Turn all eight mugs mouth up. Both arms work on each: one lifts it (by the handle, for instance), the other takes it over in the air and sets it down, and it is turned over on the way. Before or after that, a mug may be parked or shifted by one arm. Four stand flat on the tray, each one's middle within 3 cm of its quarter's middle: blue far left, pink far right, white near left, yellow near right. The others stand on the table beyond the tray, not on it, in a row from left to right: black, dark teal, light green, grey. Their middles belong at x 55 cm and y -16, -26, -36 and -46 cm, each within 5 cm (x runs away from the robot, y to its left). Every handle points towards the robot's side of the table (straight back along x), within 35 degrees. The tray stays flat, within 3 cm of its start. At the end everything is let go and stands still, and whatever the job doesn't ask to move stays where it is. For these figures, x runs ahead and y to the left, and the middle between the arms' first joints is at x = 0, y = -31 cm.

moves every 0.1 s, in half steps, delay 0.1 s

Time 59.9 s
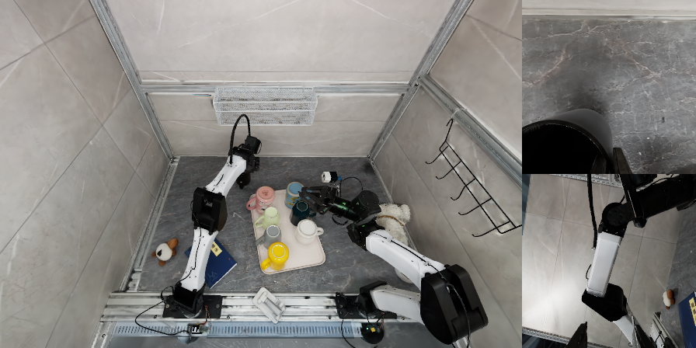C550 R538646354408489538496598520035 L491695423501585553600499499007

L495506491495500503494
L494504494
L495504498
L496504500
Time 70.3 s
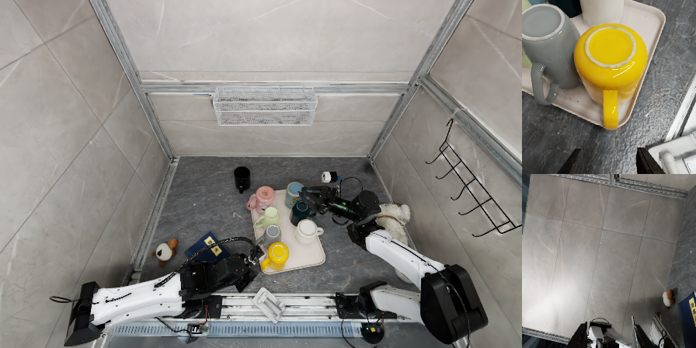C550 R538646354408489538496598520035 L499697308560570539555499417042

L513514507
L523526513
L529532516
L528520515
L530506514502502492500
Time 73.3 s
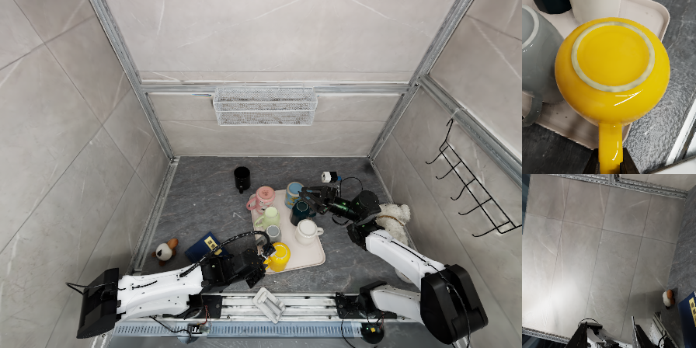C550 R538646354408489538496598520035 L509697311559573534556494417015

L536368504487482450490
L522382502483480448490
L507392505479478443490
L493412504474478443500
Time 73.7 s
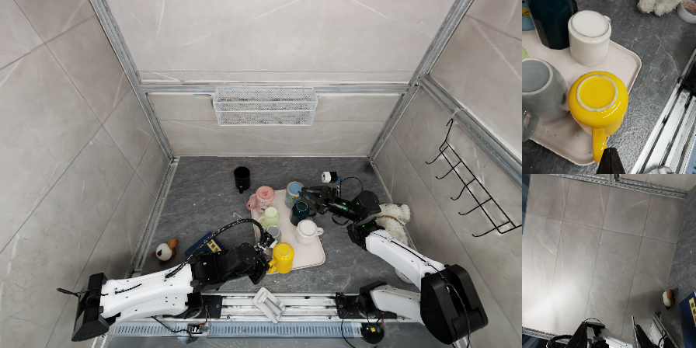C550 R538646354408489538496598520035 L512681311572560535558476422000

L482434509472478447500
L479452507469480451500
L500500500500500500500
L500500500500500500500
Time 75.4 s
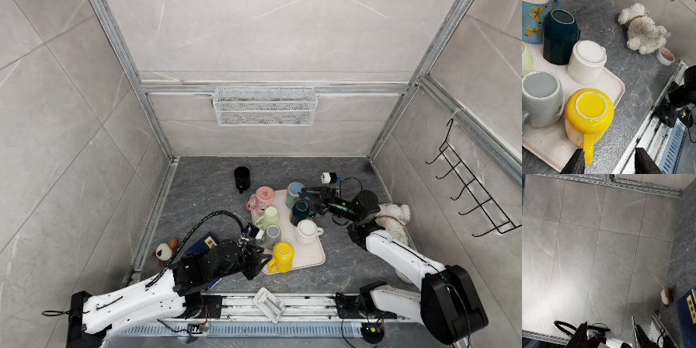C550 R538648355408492539498599516035 L509676311577551537559461430040

R512482498500504496500 L493546490501502531500
R511478499502504495500 L489544492503500530500
R511478503503504496500 L487538493503500528500
R511476503504504495500 L489536492503502528500
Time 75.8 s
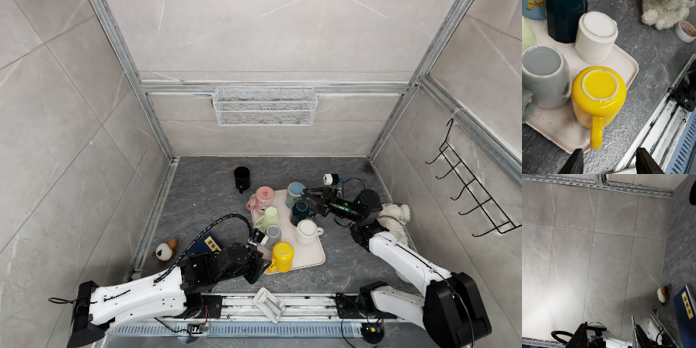C550 R540649354409496541501599512035 L508684309569564535564470429041

R507476501505502497500 L489526497504500520500
R504474500508502498500 L492522498505500518500
R504474498509500500500 L492520498504502516500
R504472498509500500500 L494520497504502516500
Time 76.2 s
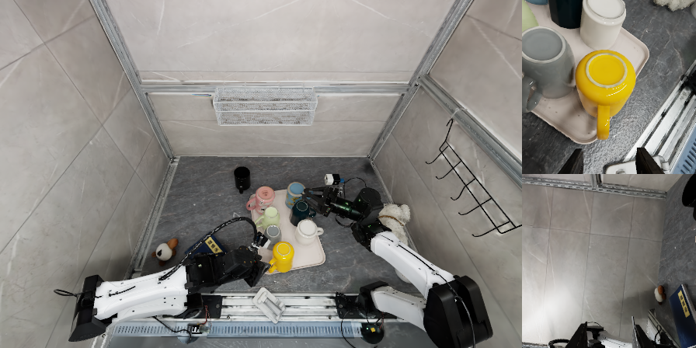C550 R541650355409498542503599510035 L507688309563570535566476429041

R504470498510500502500 L494520497504502516500
R502472499510500502500 L493520495504502516500
R501484497507500501500 L494518497504502516500
R499494498 L495516498503502514500
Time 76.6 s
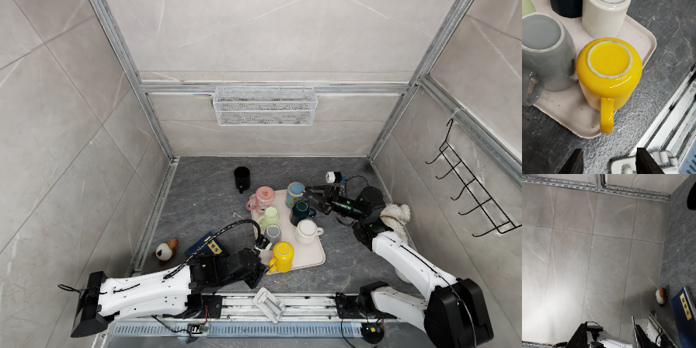C550 R541646355409497542503599513035 L506691308558574534567480429041

L495510498503500510500
L496504500504500507500
L497502499503502505500
hold
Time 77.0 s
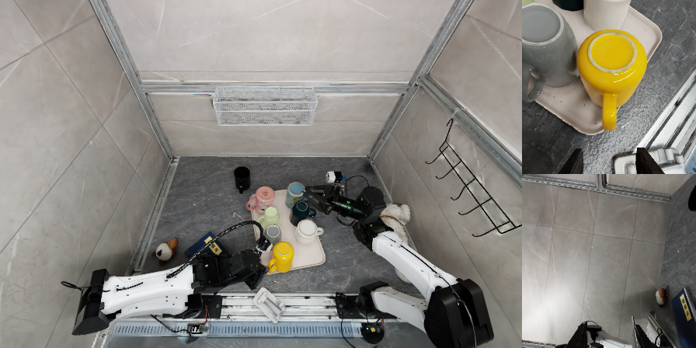C550 R541646355409497542503599514035 L506692308556575534568482429041

hold
hold
hold
hold
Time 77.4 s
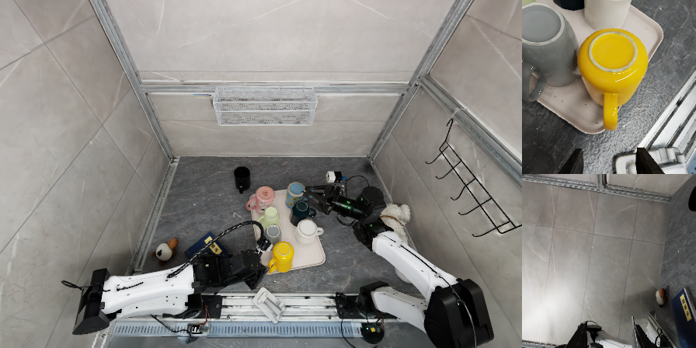C550 R541646355409496542503599514035 L506692308555576534568483428041

hold
hold
hold
L510518506502502499500
L519532510504504498500
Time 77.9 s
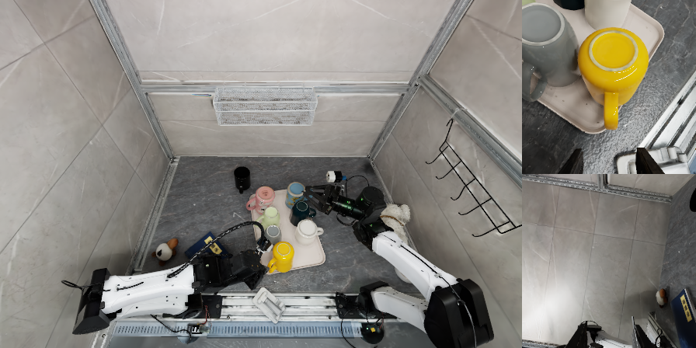C550 R541646355409496542502599515035 L506692308555576535567484428041

L525542514504506498500
L524546510504506498500
L515530508503504496500
L517520507501504493500
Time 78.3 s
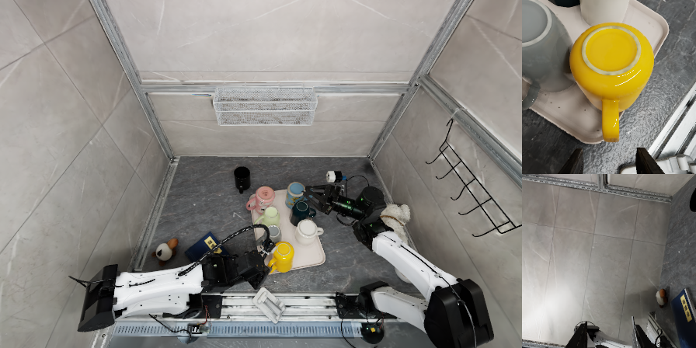C550 R541646355409496542502599515035 L509698309554576535566487426041

L514520506499502494500
L513526507
L511530503
L509528504
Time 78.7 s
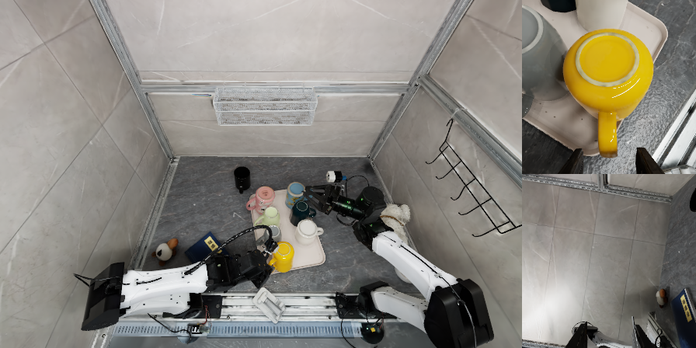C550 R541646355409496542502599515035 L512699310556575535565487425041

L509526504
L506526503
L503522501
L499518498
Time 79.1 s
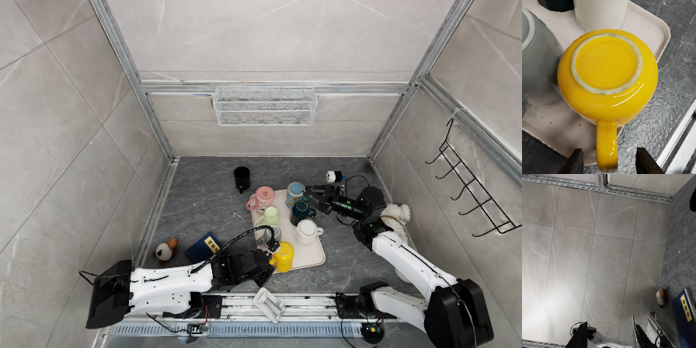C550 R541646355409496542502599515035 L513701311556575535565487425041

L499514498
L496516497
L496516497
L495516496
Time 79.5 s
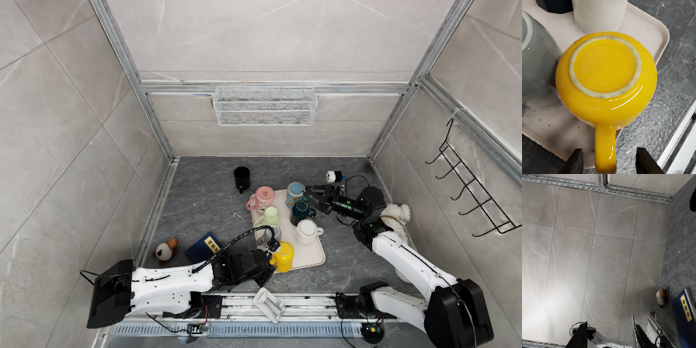C550 R541646355409496542502599515035 L514701311557574535565486425041

L496514497
L496508497
hold
hold
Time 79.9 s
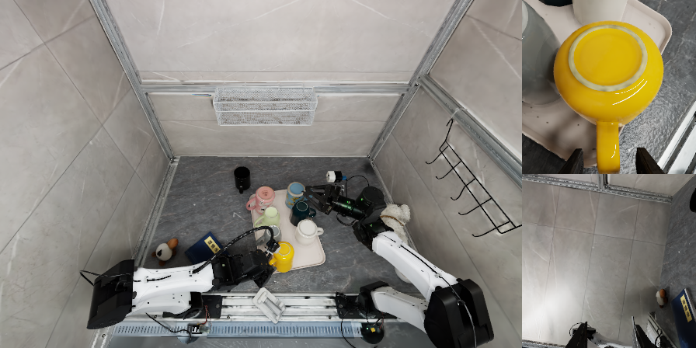C550 R541646355409496542502599515035 L513703311557575534564485425041

hold
hold
L500500500500500500460
L500500500500500500460
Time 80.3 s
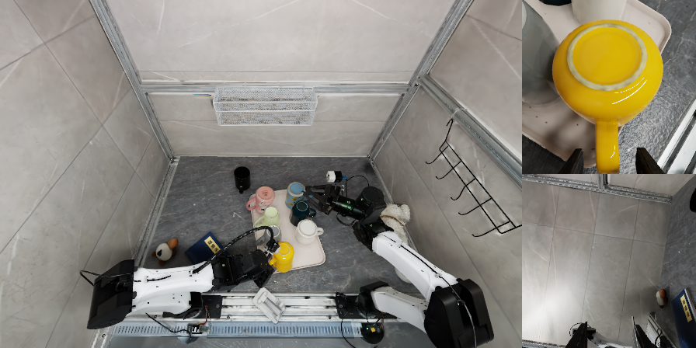C550 R541646355409496542502599515035 L513703311557575534564485425019

L500500500500500500481
L499500498500500500486
L500500500500500500486
L500500500500500500486
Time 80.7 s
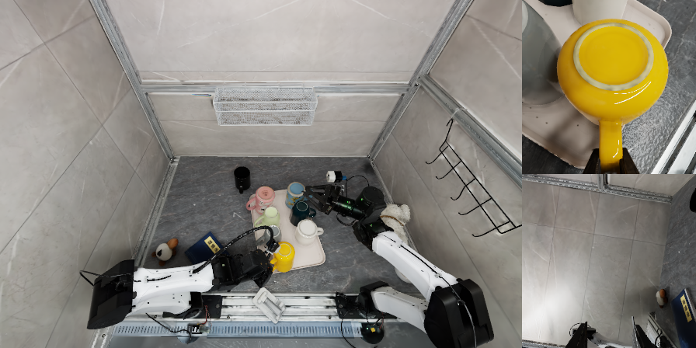C550 R541646355409496542502599515035 L513703311557575534565485425015

L501484497
L503468496499500498490
L505436493495498491490
L510404493494494485490
L519362492489490467490
L533326494489484449490
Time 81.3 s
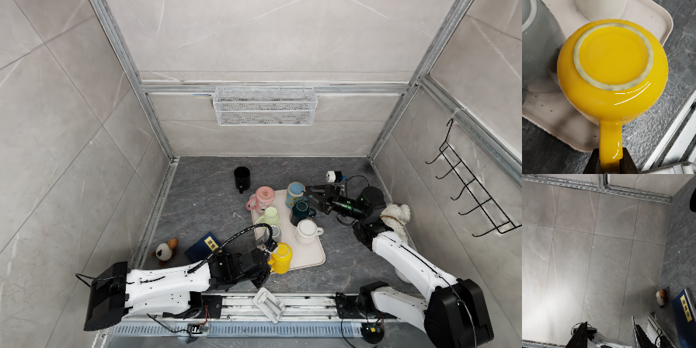C550 R541646355409496542502599515035 L510698309554578531566483427015

L535350497493486452490
L531364504492486450490
L523382506487484450490
L518392513483482443490
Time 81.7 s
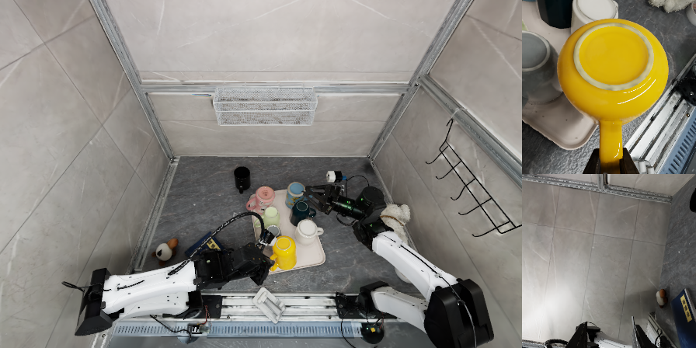C550 R541646355409496542502599515035 L512684308564570530567467433015

L519388524485480433490
L520390533487478428490
L522402533488480427490
L523406535488482427490
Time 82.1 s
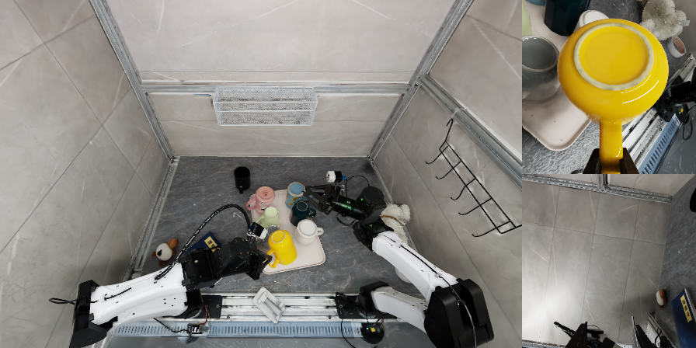C550 R541646355409496542502599515035 L510679311574560532566447447015

L524400537490484426490
L525390543493484422490
L526380545496486420490
L525376550498486420490
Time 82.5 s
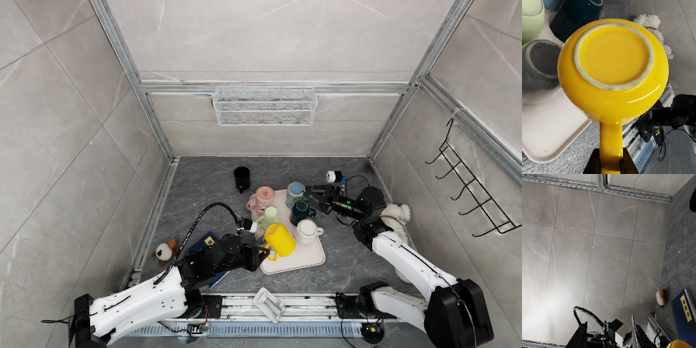C550 R541646355409496542502599514035 L509678317580548536559428463015

L522374554500486419490
L519372558502486418490
L519372560502486419490
L517372566504486418490
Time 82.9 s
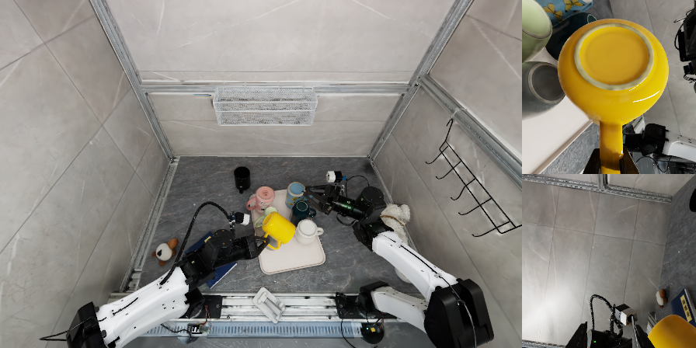C550 R541646355409496542502599514035 L509676326585532543544412480015

L513368568507486419490
L511366571510486420490
L508362566514488424490
L507362551521492432490
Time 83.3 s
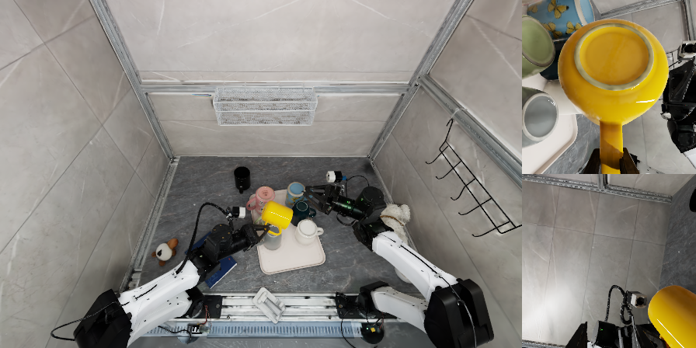C550 R541646355409496542502599514035 L510675337584519551524403496015

L514364535526496443490
L521370523529500453490
L524378519529500460490
L521380518530500463490
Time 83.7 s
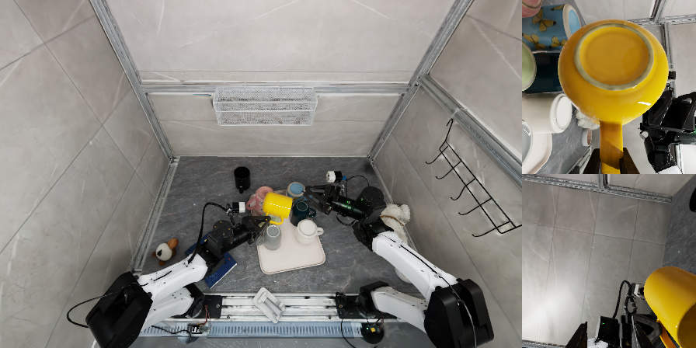C550 R541646355409496542502599514035 L512673343584510554513401500015

L519374519531498465490
L519370519534498466490
L519368519534498466490
L519372519533498469490
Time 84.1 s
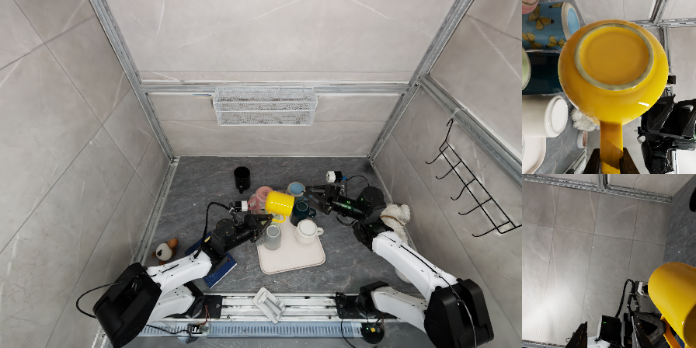C550 R541646355409496542502599514035 L514672344584508554510400500015

L518378517531498470490
L513382511532498471490
L509386509532498471490
L506386506532498471490
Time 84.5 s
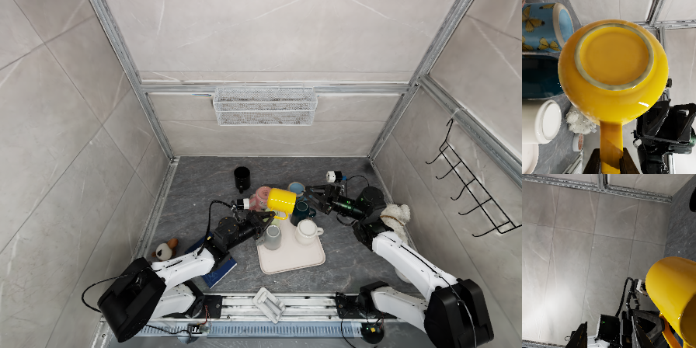C550 R541646355409496542502599514035 L516670346584507554508400500015

L506388506531500472490
L506390506531500472490
L507390505532500474490
L505398504530500475490
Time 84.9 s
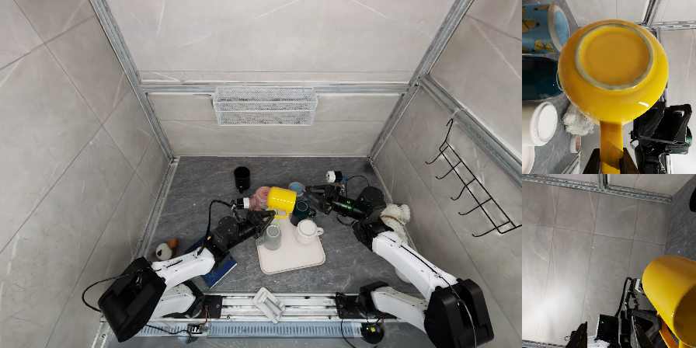C550 R541646355409496542502599514035 L516667347584503555505400498015

L503416501525500480490
L499442498519500485490
L498466496513500491490
L498478496508500494490
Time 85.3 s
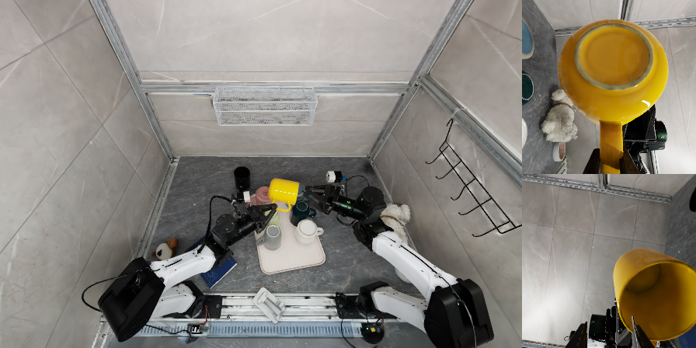C550 R541646355409496542502599514035 L517658347584492554498401489015

L499488498505500497490
L499494498
hold
hold
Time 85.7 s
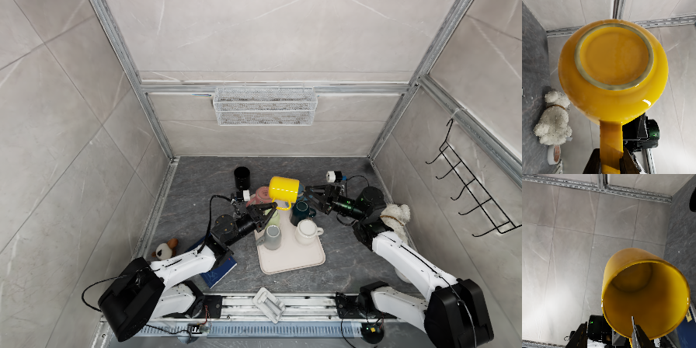C550 R541646355409496542502599514035 L517656347583489554496401487015

hold
R482496509501498502500
R470492516505498504500
R459488522507498505500
R464480521509500504500
R472468519512502505500
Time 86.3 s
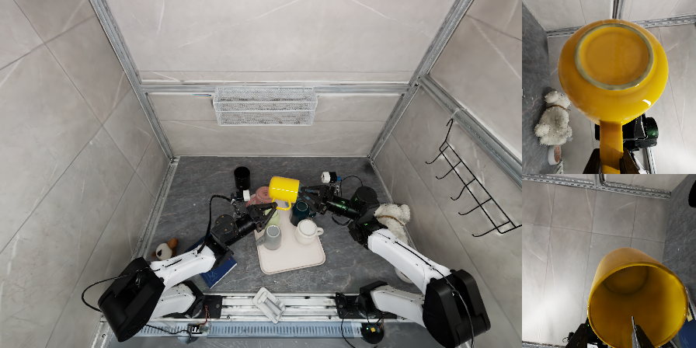C550 R536649356409497540502599512035 L517656347583489554496401486015

R478462518514502504500
R477468517512502505500 L500504500
R477472517509500504500 L502506499
R475474513508500502500 L504508495
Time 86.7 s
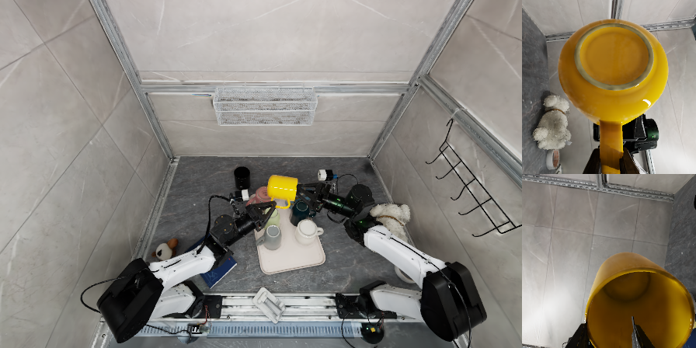C550 R534647358409495542501599514035 L516655348581488557496401486015

R473474512508498502500 L508508494498506501490
R473474510508498502500 L509508491499508503490
R476474506508496502495 L511510487499508503490
R484480504508496502495 L510508490498508501490
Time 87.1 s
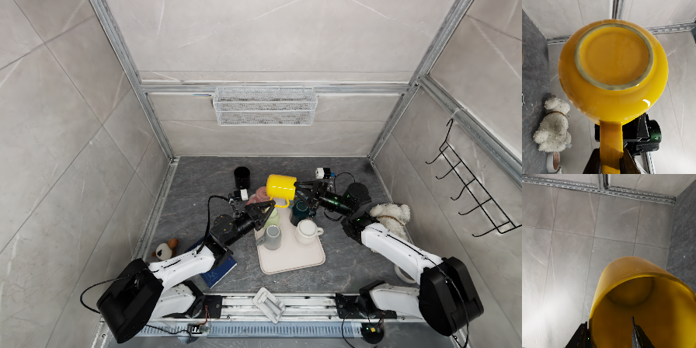C550 R531646359409495541501599514033 L517656347583489554496401486015

R492482506507500501500 L499504503
R494482506507500501500 L491504514500492500490
R494482506507500501500 L490502515499490498490
R494484506507500501500 L491502514499492498490
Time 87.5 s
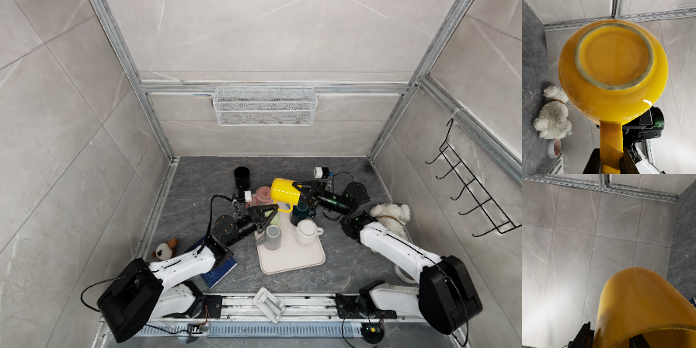C550 R531645360409494541500599516030 L518656345585490551496401486015

R495492503504500500470 L492500511499492498490
R498496501503500501470 L493498508
R500496500503500501489 L494498506
R503504501505500497493 L496502505
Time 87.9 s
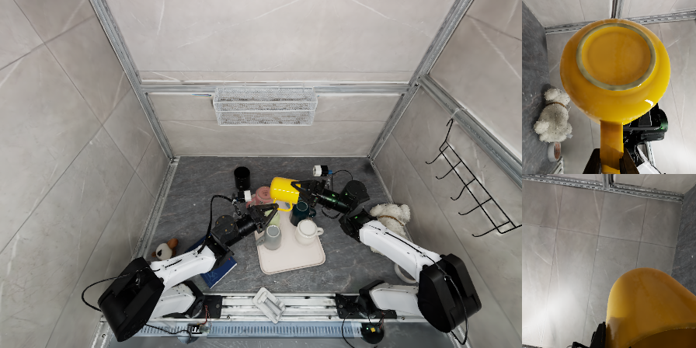C550 R530643360409492541498599515008 L518656346584489552496401485015

R503506501507500496493 L496502505
R500506500507500496493 L496502505
R500506500507500496493 L496504505
R500506500504500495493 L496504505
R500506500504500495493 L496504505
R499506498504500495493 L496504505
R500506500504500495493 L496504505
R500506500504500495493 L496502505
R500506500 L496502505
R500506500 L497502504
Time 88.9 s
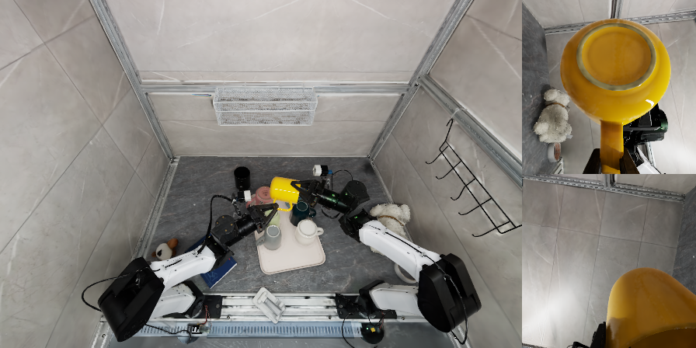C550 R530643360409492541499599516008 L518656346584489553496401485015

R500506500 L497502504
R501506502 L497500504
R503506501 L496500502
R503506501
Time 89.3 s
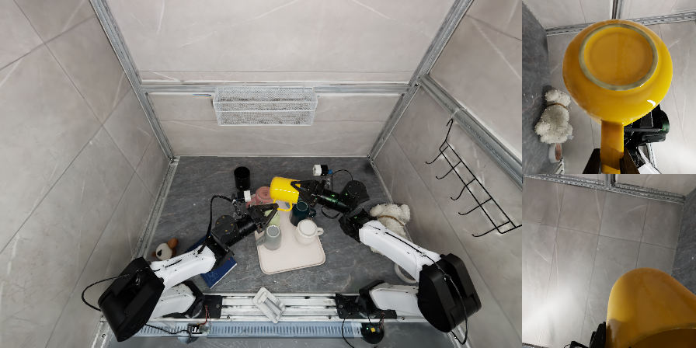C550 R529643360409492541499598518008 L518656346584489553497401486015

R503504501
R503504501
R503504501
R503504501
R503504501
R503504501 L498496501500500500528
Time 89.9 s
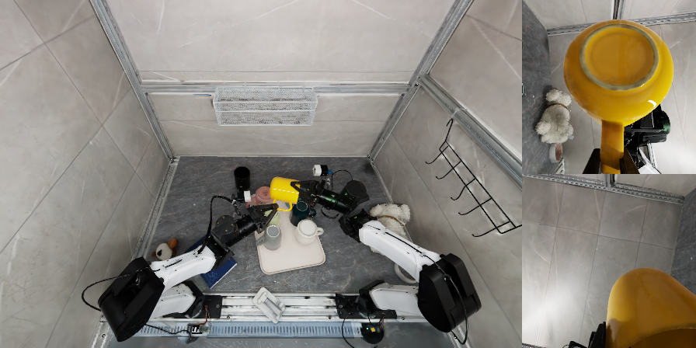C550 R529643360409493541500598518008 L518657346584490553497401486015

L498496501502500499528
R504502503 L499492498504502498522
R504494503487500509494 L509498491506508503500
R504494503483500511494 L508496489508508502500
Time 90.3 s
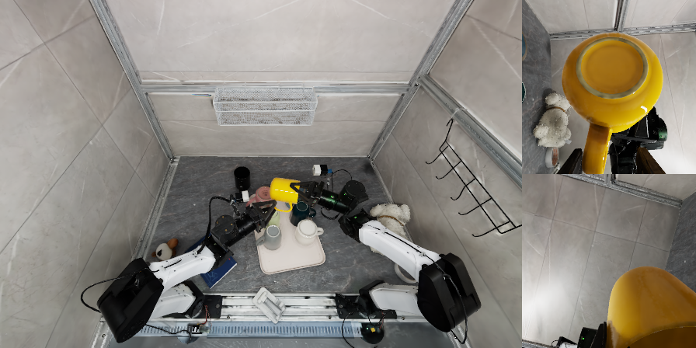C550 R529644359408494540504597525007 L516657348582490557495401490042

R504494503483500511494 L508496489508508502500
R504494503485500510494 L488500477509508504500
R503494501487500509494 L468504465507508505500
R503500489487500500494 L447518451513510511500
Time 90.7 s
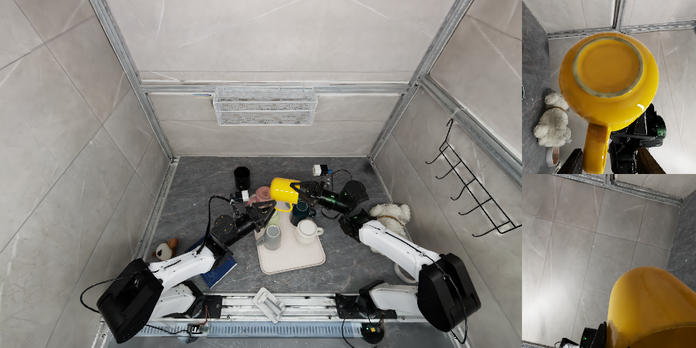C550 R530645360409494540503598521007 L513655347582487556495401486042

R503500476489500492494 L441538445516514521500
R498488454493498483494 L469594455510520540500
R497476436500498479494 L497630470503524553500
R497470427503496476494 L516644478501526558500
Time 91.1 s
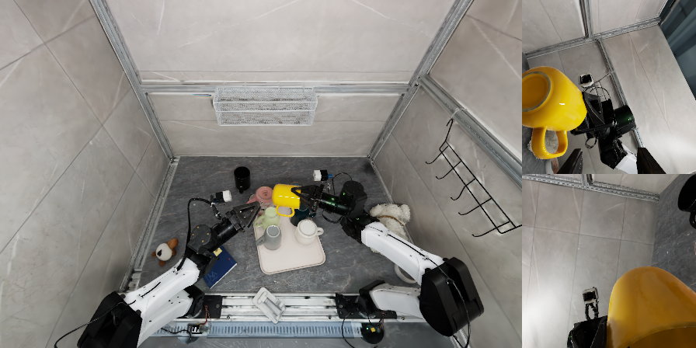C550 R532652357410508543514598511007 L501649341581476553497407463042

R495472426501494472494 L516646478502528560500
R495476428499496469494 L514646479503528557500
R497478427499496464494 L510642476505528556500
R500484423499496460494 L509642475504528554500
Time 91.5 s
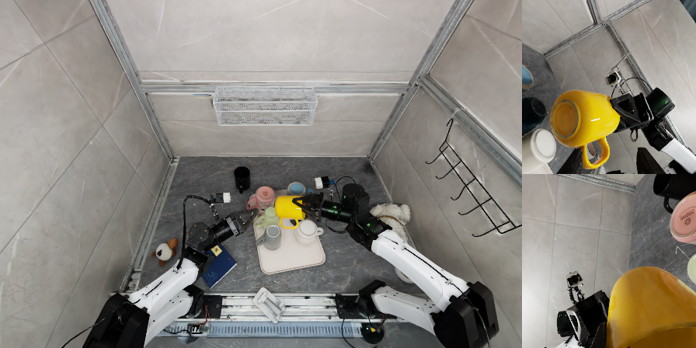C550 R531655347413527541532594507007 L500658341587487547514415449042

R503490424498496458494 L507636471506526554500
R506498426496498454494 L505636470505526552500
R509504432494498455494 L503636471505526552500
R513506439493500454494 L500638470502526551500
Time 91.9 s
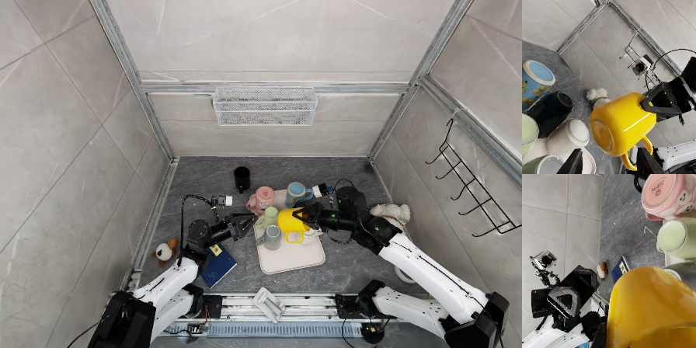C550 R531659336422551536556583505007 L499666340591496542528430434042

R513508448496502454494 L499636469502526551500
R511514458495502453494 L499632464501526549500
R513520464493502454494 L496630463500526547500
R515524472493504454494 L495626462500526547500
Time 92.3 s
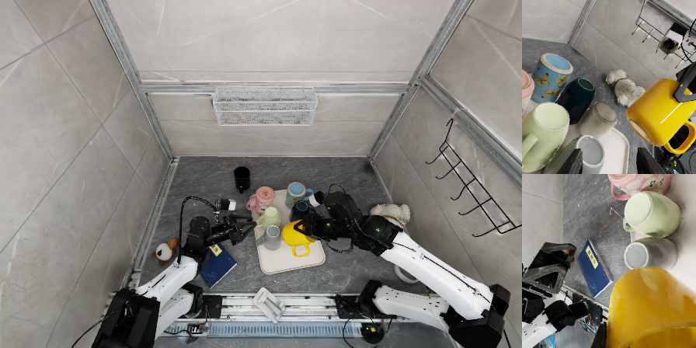C550 R532666328438572531576565503007 L497676340592509538537449423042

R515526476493504454494 L494622463502526546500
R512526480493504454494 L493616461503526544500
R512528484493504454494 L493610461503526544500
R514530488495506453494 L492608459502526542500
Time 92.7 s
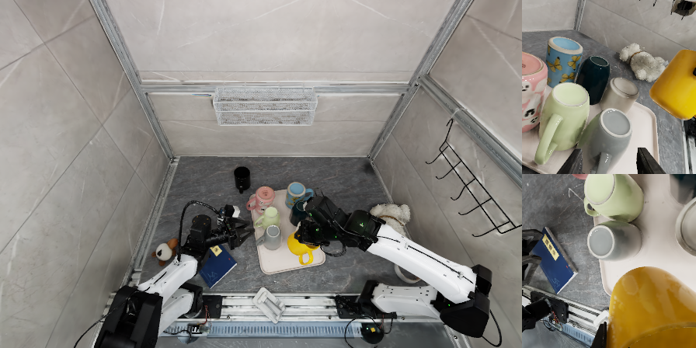C550 R534674326459588526591542502007 L495686340591522536542470414042

R518532491495506453494 L491604457502526542500
R511544499495506453494 L489604458501524540500
R505550504495508457494 L489600458500522538500
R500540504497508465494 L492588459495518532500
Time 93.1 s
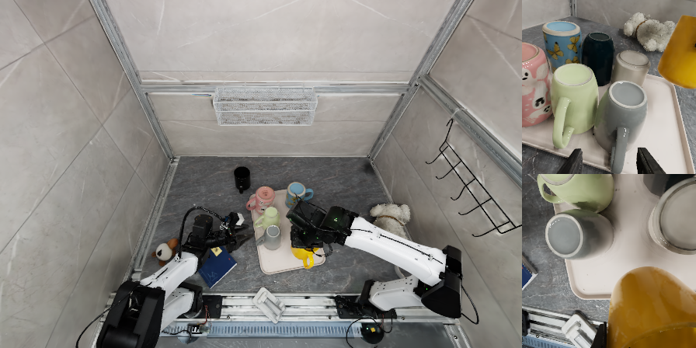C550 R534685326482596521598518502007 L493694339588533534539492408042

R496530505501508477494 L494578458489516526500
R494516506504506486494 L494572458483514523500
R492510506505506493494 L494572455478512518500
R490510507503506494494 L496570454474512516500
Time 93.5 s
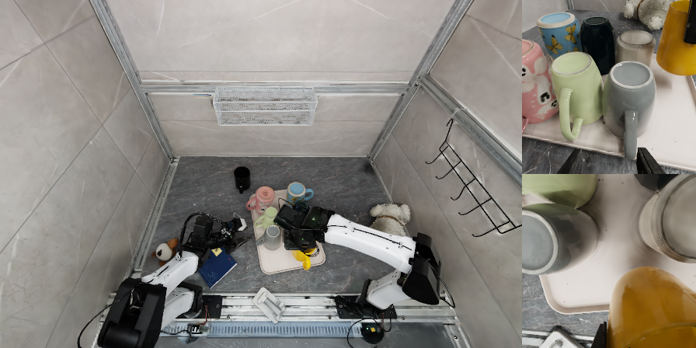C550 R533692327492598519600508501007 L492697339586538535536506407042

R491510505503506494494 L497566456474510514500
R496508500503506494494 L498566454471510513500
R497506499503506494494 L498564454468508512500
R499504498503506494494 L499564451467508511500
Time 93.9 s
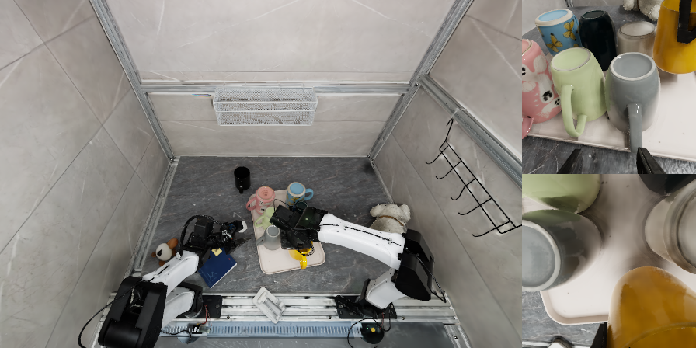C550 R531695329493598520600507501007 L491698340584539536534512407042

R500508496502506492494 L498564449464508510500
R502510495502506490494 L500564448464510510500
R503504494501506493494 L500564448464510510500
R505498493501506493494 L500562448464508508500
